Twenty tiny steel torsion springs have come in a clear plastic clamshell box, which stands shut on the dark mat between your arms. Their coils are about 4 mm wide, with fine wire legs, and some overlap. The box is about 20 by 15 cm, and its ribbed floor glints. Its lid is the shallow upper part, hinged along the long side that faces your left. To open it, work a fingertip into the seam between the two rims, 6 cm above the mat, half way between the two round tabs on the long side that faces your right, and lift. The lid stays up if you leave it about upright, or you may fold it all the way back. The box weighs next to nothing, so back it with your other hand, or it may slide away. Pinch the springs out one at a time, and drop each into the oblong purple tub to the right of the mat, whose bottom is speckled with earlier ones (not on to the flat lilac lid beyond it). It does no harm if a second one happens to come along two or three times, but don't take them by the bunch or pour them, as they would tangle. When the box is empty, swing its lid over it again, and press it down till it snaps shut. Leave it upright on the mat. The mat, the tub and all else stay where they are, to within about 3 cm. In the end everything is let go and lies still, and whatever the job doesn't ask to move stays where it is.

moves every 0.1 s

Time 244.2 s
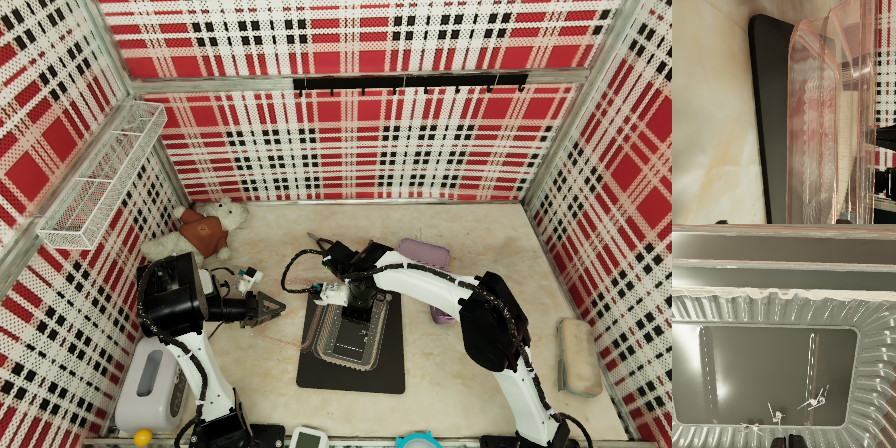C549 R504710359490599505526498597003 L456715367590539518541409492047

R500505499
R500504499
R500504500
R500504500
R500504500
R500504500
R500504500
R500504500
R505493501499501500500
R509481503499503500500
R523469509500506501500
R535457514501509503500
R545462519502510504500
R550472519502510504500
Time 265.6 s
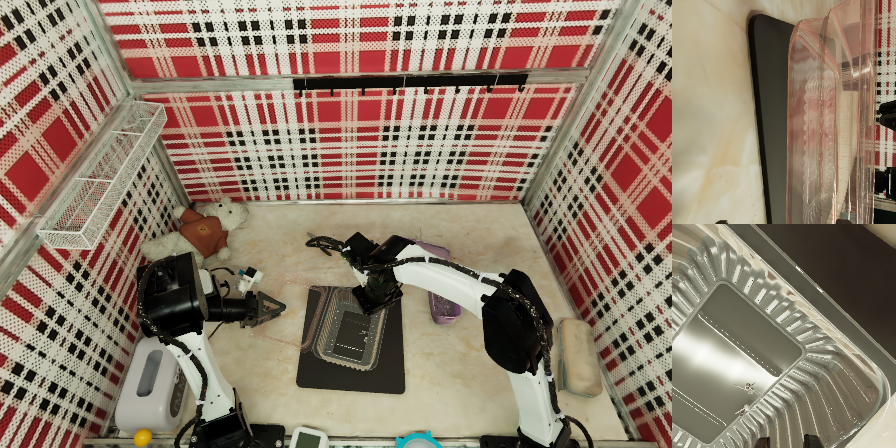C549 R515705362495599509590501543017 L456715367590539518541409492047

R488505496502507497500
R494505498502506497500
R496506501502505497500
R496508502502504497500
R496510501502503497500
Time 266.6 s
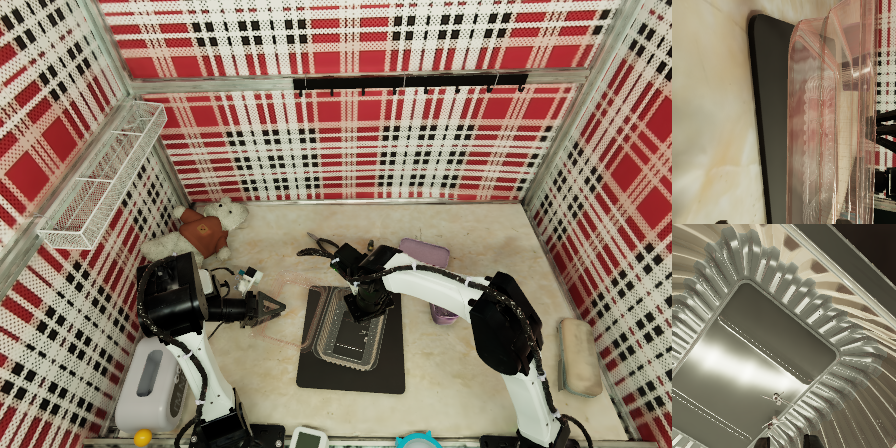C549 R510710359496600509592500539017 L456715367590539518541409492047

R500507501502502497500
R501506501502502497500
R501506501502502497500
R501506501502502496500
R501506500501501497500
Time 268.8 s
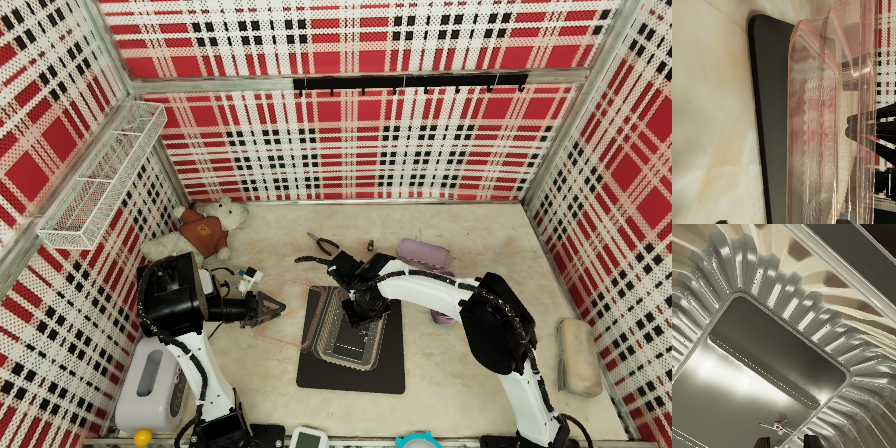C549 R509716359498599511593498537017 L456715367590539518541409492047

R500522492
R500518493
R501516494
R501516495
R502517494
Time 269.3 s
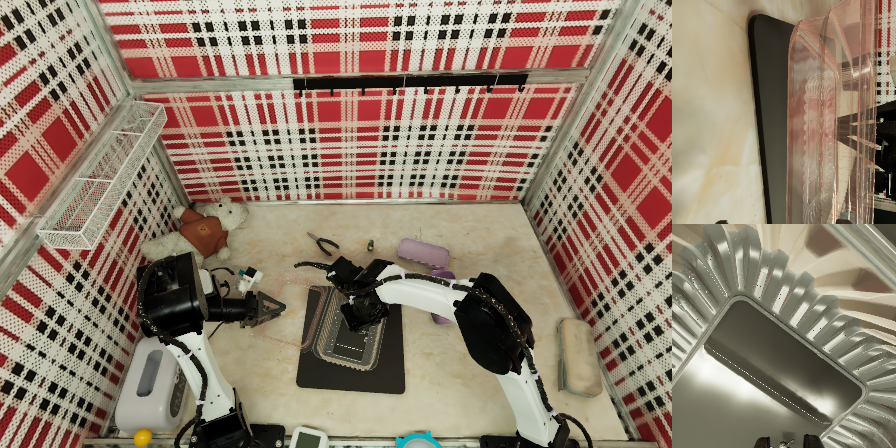C549 R508720359498599511593498537017 L456715367590539518541409492047

R502518494
R503516493
R502513494
R502510494
R502509494
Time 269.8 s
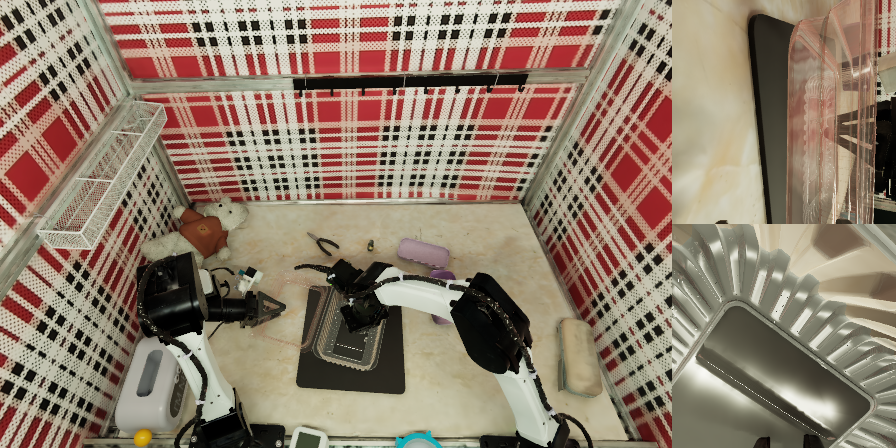C549 R508722359498599511593498537017 L456715367590539518541409492047

R503509494
R503508494
R503508494
R502505496
R501504497
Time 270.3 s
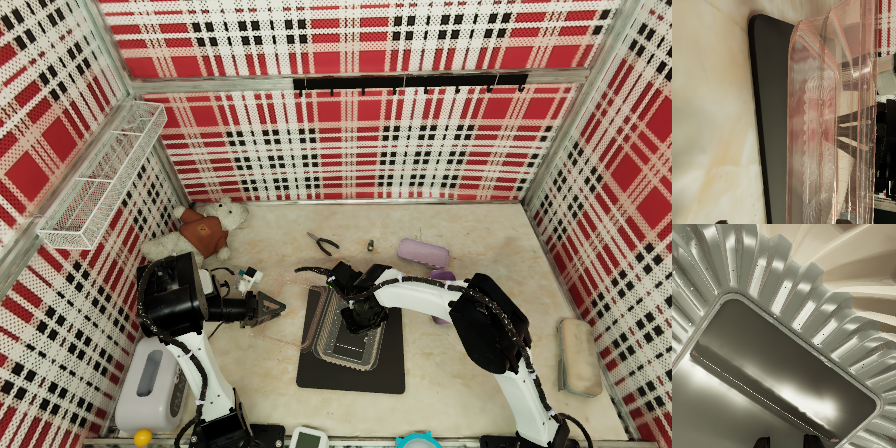C549 R508723358498599511593497537017 L456715367590539518541409492047

R502504497
R501504497
R502503497
R502503497
R502503497
R502503497
R501503497
R502503497
R502503497
R502503497499500499495
R502503497499500499495
R502503497499500499495
R503503498499500499495
R503503498499500499495
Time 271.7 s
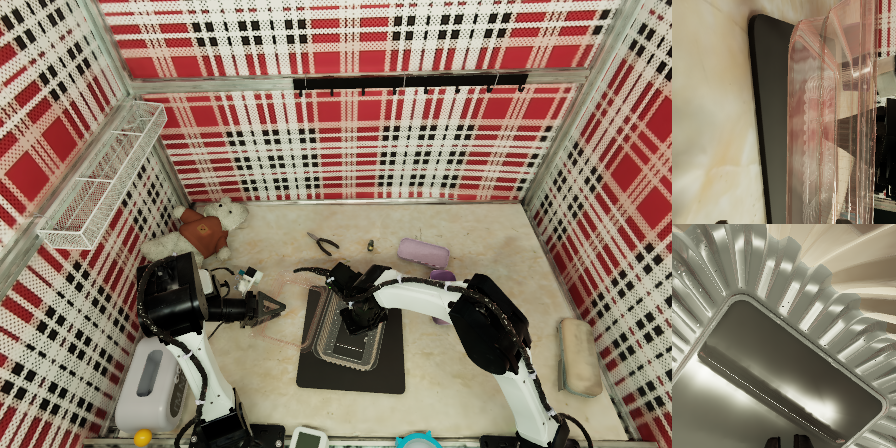C549 R508723358498599512593498537006 L456715367590539518541409492047

R504503498499500499495
R505503498
R505503499
R505503499
R505503499
R505496499
R505488499
R505477499
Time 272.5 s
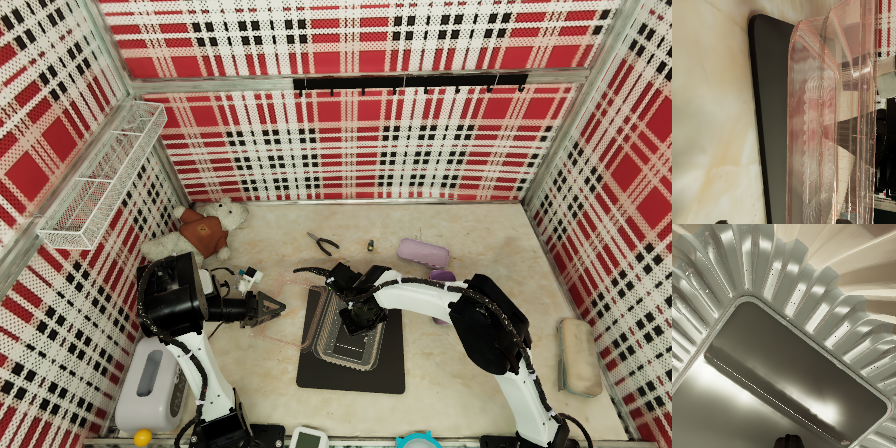C549 R508723357497599511593498537000 L456715367590539518541409492047

R504466499
R500458499
R491451502
R491458503503501503500
R494467503503500503500
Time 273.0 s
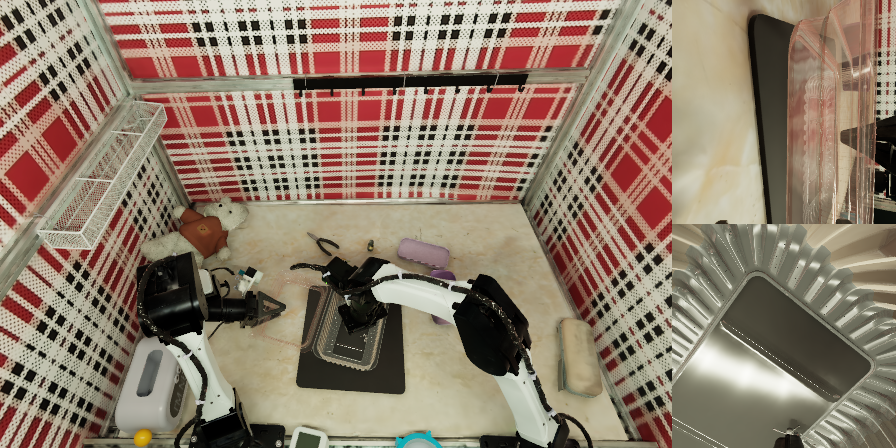C549 R508717356501600508593496538000 L456715367590539518541409492047

R498474503502501502500
R497475505503501503500
R495475507504501504500
R494475508504500504500
R494477507504500504500
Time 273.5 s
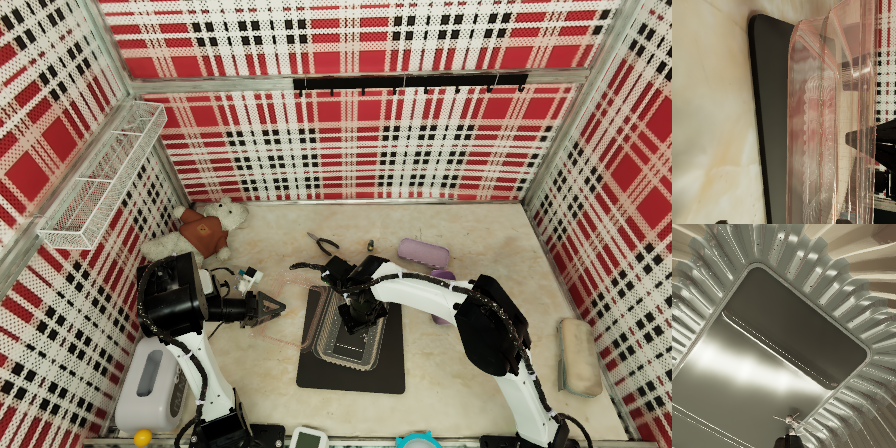C549 R507715356501600508593496537000 L456715367590539518541409492047

R497481506503500504500
R500488503503500502500
R501494502
hold
R501504501
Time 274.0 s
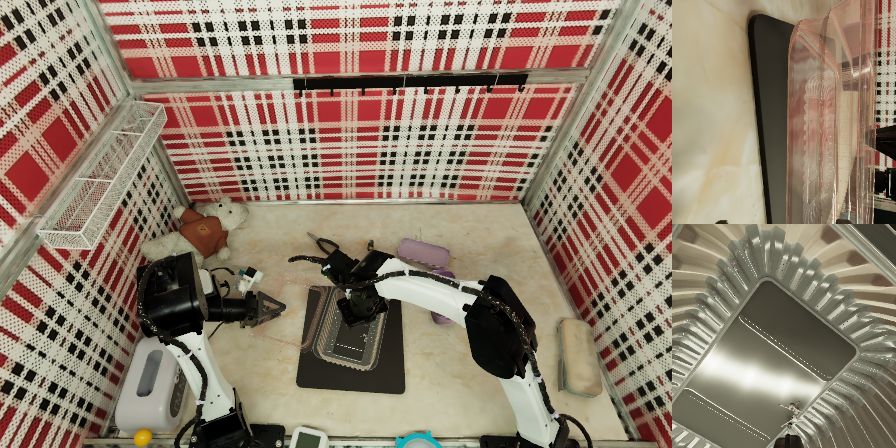C549 R507710357498599511593497537000 L456715367590539518541409492047

R501504500
R501504500
R500504500
R500504500
R500504500
R500503500
R501503500
R501503499
R502502500499496500518
R503500500499492499518
R505498500499484499511
R506496500498479499500
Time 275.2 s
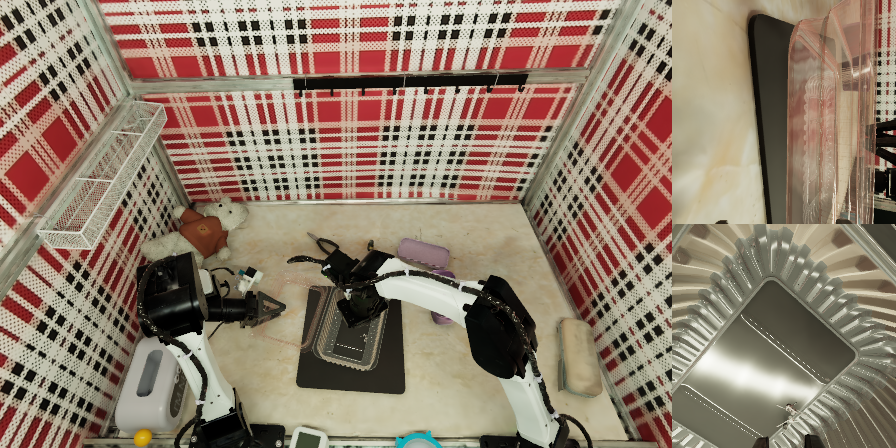C549 R507710357498599512590496544018 L456715367590539518541409492047

R507493501498475500500
R508491500498473500500
R507488499498471500500
R507485497498470501500
R507483497498470501500
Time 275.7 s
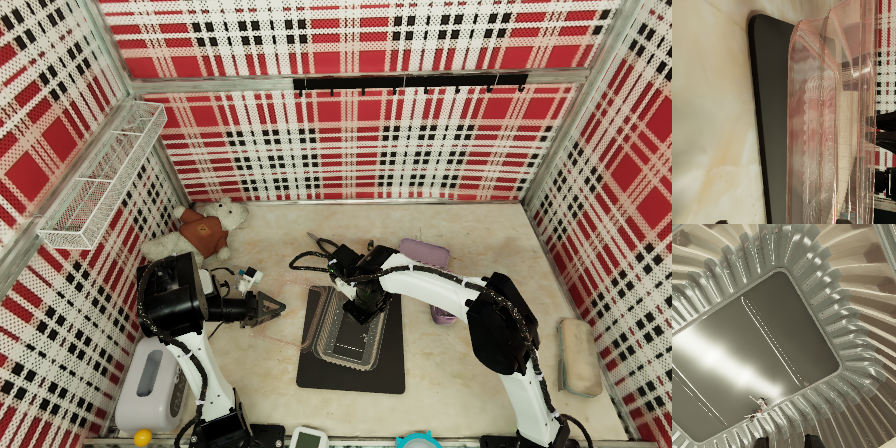C549 R510710359498600509574495567018 L456715367590539518541409492047

R506480498499470502500
R504486497499472503500
R501491495499473503500
R498497493498480503500
R497501492498487503500
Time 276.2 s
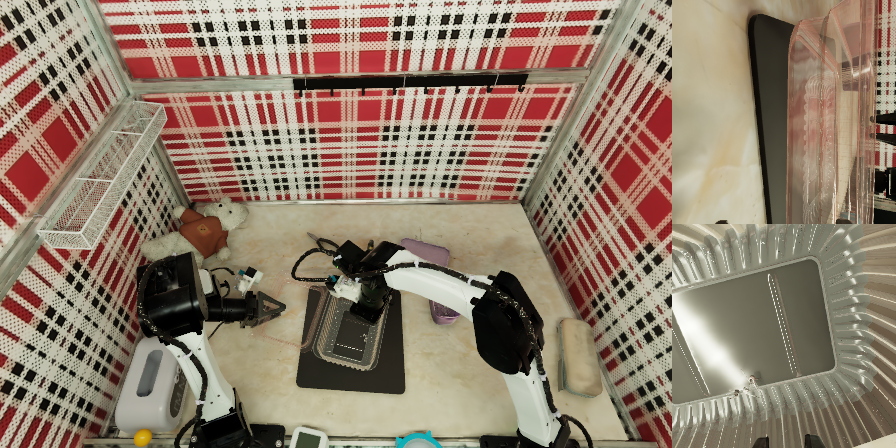C549 R512708359497600506549496587018 L456715367590539518541409492047

R496503493499493503500
R495503493499495503500
R494503494499496504500
R493503494499497504500
R494503494499497504500
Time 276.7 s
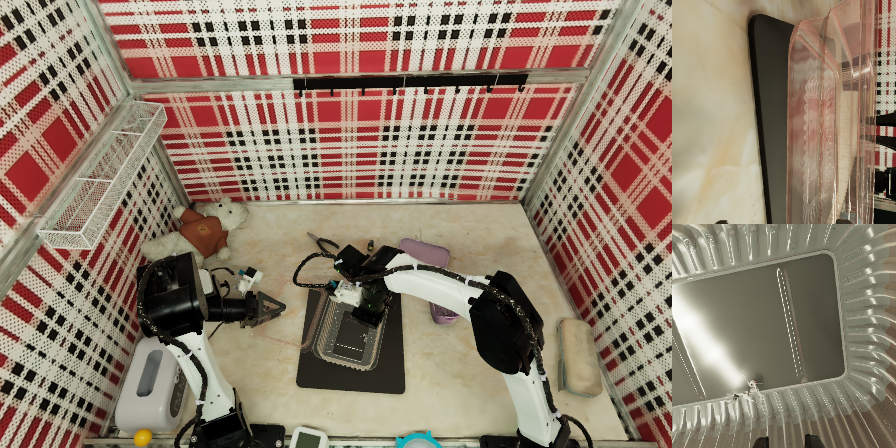C549 R513712358497600506546496589018 L456715367590539518541409492047

R494500494499498503500
R493497494499498503500
R493496494499498503500
R494496495499498503500
R494496495499498503500
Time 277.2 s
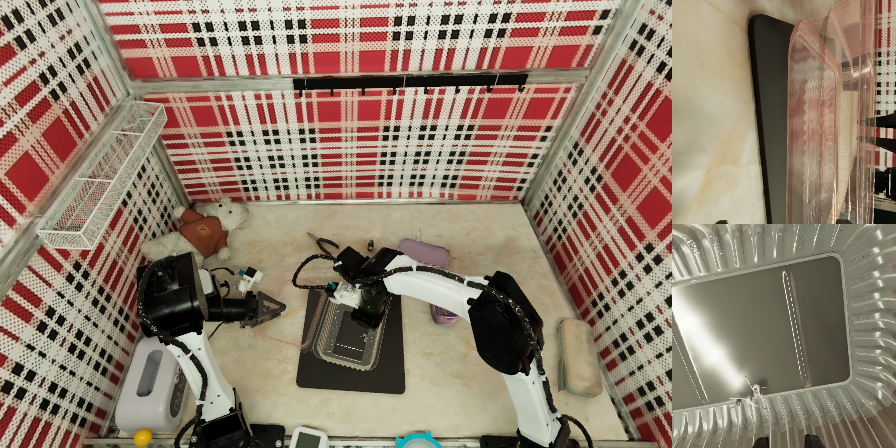C549 R513712358497600506546496589018 L456715367590539518541409492047

R495496496499498503500
R497496497
R498496498
R500497499
R500497499
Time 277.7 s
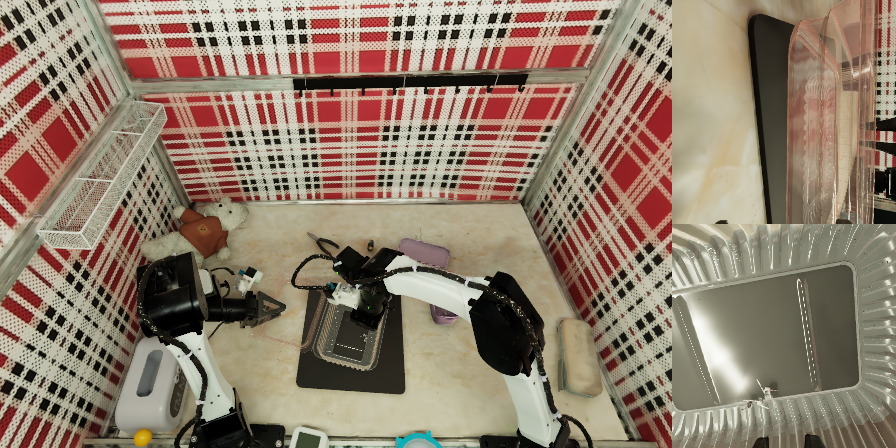C549 R511712357494600505545499589018 L456715367590539518541409492047

hold
hold
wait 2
R499510498
R497518496
R497518496
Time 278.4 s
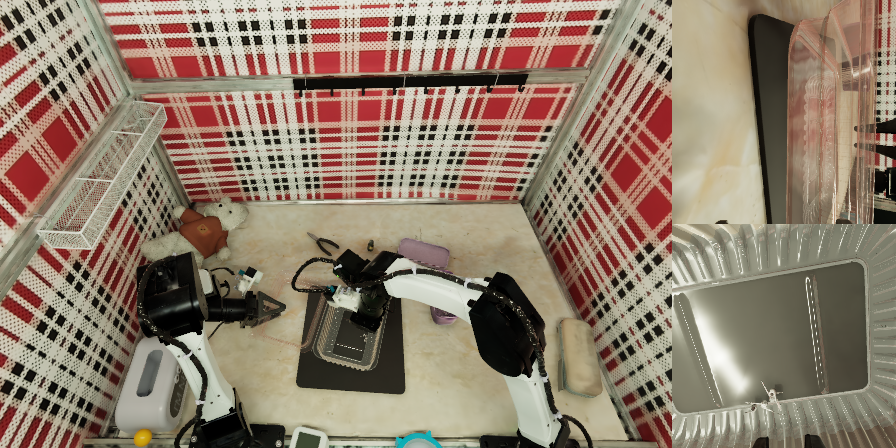C549 R511714355494600504544499590018 L456715367590539518541409492047

R496518498
R495519500
R496521500
R497521499
R498519500
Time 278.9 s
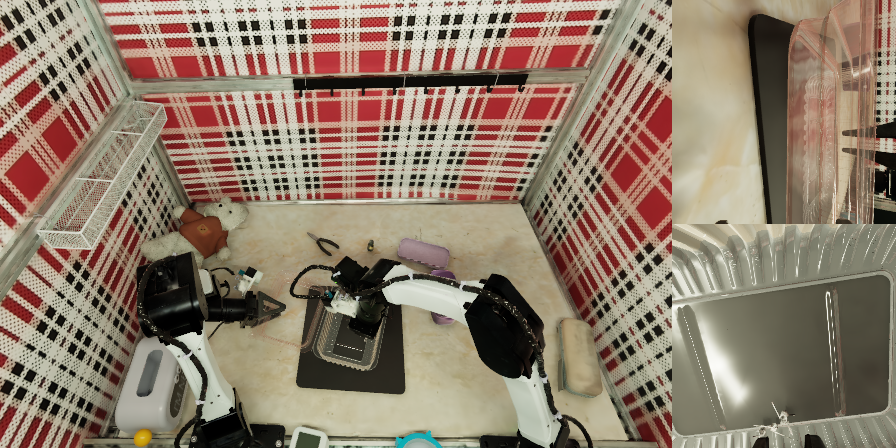C549 R510717354492599506542498591018 L456715367590539518541409492047

R499520500
R500521500499502498500
R501523500498502498500
R502525499498502497500
R502524499498502497500
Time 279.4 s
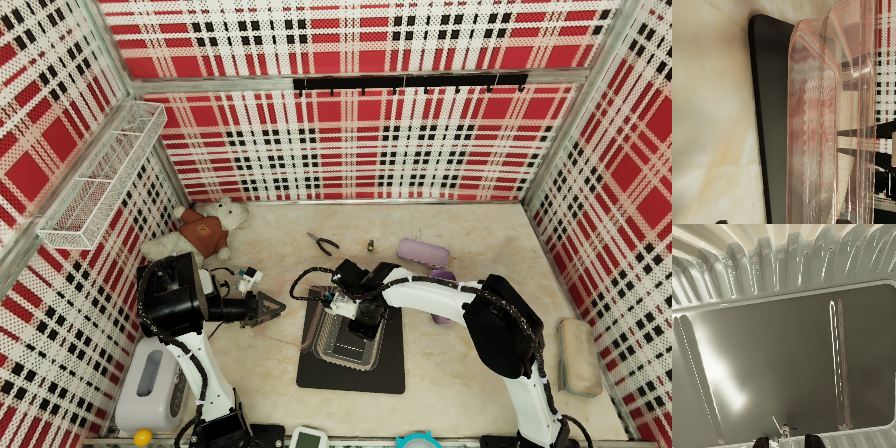C549 R509719355491599507542497591018 L456715367590539518541409492047

R502522499498503497500
R502521499498503496500
R502519499498502496500
R503519499497502496500
R503518500498503496500
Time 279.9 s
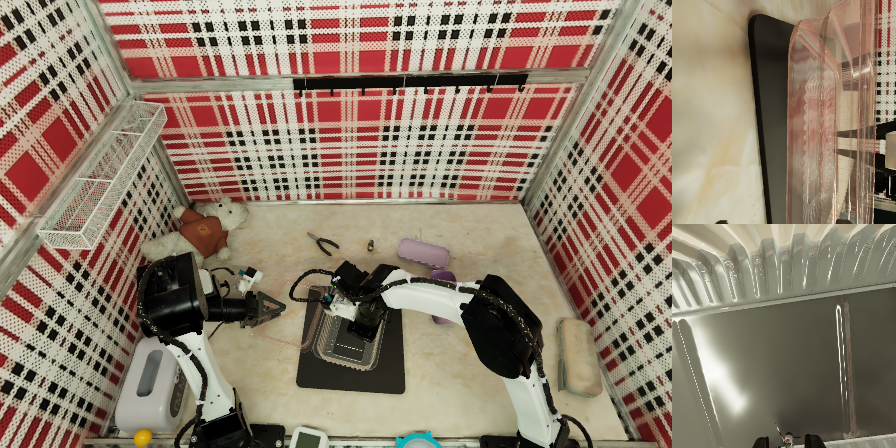C549 R509720354491599507542497591018 L456715367590539518541409492047

R503517500498503497500
R503514501498502497500
R502507501
R501504502
R501504502
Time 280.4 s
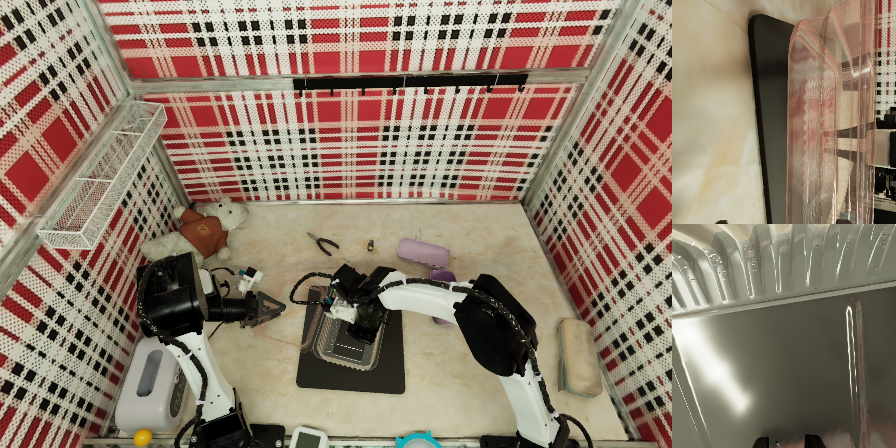C549 R509723354493600505543498590018 L456715367590539518541409492047

R501503501
R501503501
R501503501
R501503501
R501503500
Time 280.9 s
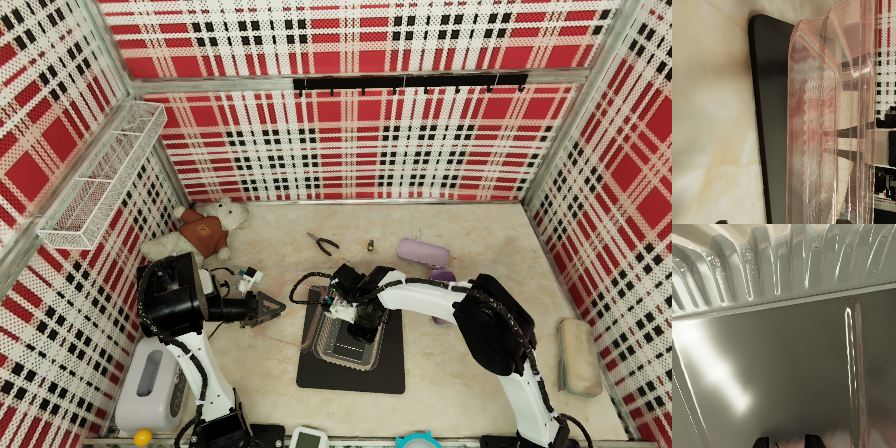C549 R509723354493600505544498590018 L456715367590539518541409492047

R501503500
R500503500
R501503500
R500503500
R500503500
R500503500
R500503499500500500495
R500503499500500500495
R501503499500500500495
R502503499500500500495
R502503499500500500495
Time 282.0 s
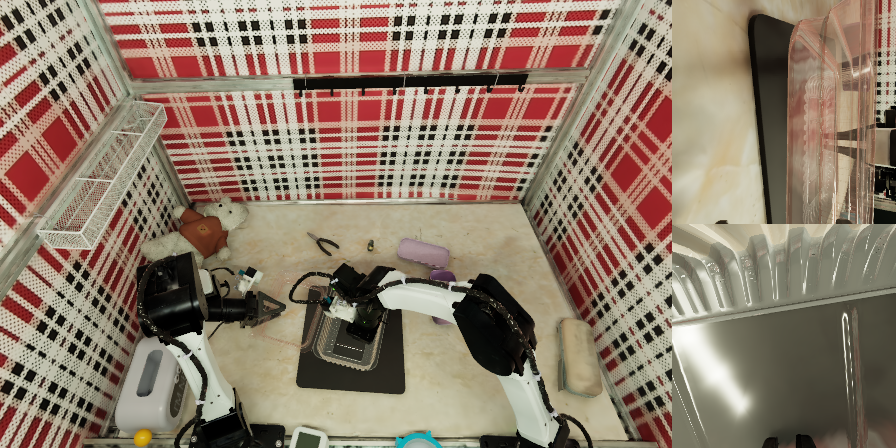C549 R509723354493600506544498590009 L456715367590539518541409492047

R502503498499500499495
R502503498499500499495
R502503498499500499495
R503503498499500499509
R502496498
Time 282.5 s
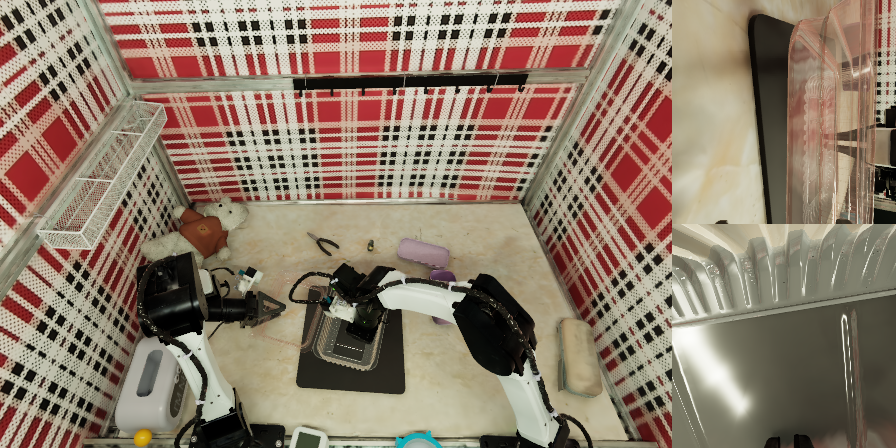C549 R509723354493600506544498590008 L456715367590539518541409492047

R502488498
R502476498
R501464499
R497457500
R491451502
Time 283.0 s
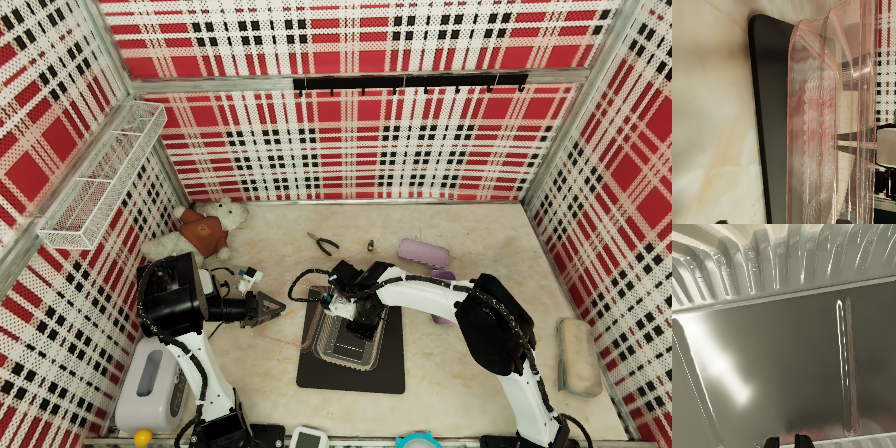C549 R509719354495600504544498590009 L456715367590539518541409492047

R493460502
R497470500
R501479497
R500480497
R498480499
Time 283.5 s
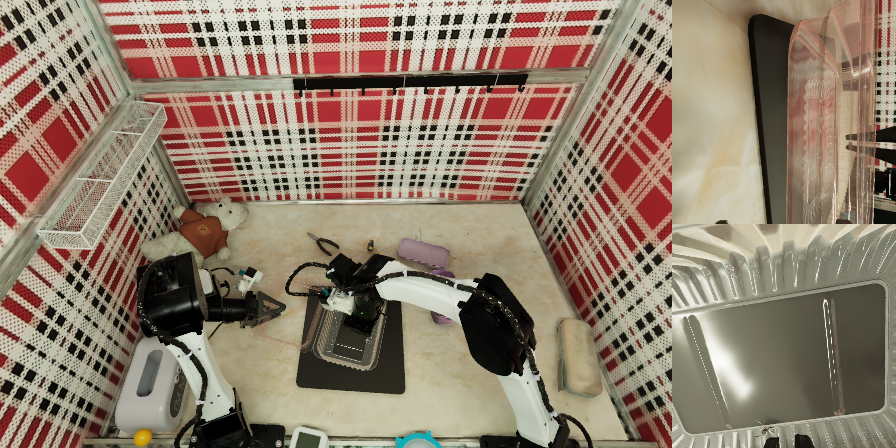C549 R508715355496600504544499590009 L456715367590539518541409492047

R497480500502500503500
R496480500502500503500
R496482501502500503500
R496484501502500503500
R497486501502500503500
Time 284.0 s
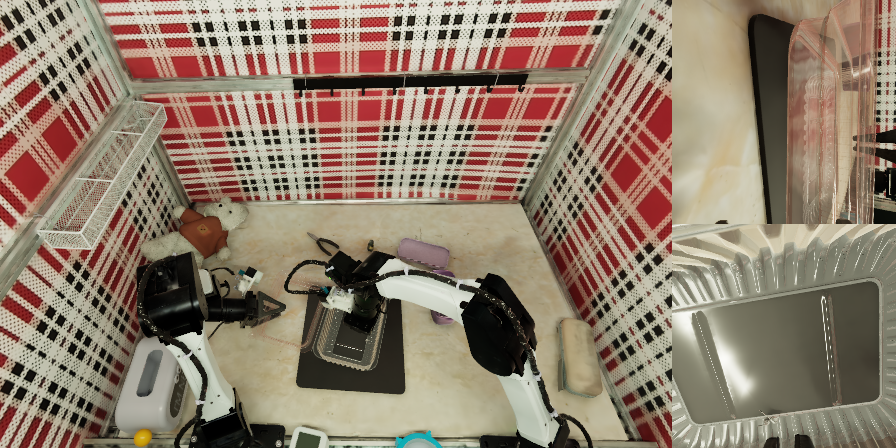C549 R508712355495600504544499590009 L456715367590539518541409492047

R498490500
R498495500
hold
R499502500
R500503500
R500502500
R500502500
R500502500
R500502500
R500502500
R500502500
R500502500
R504492502
R508481504500501500500
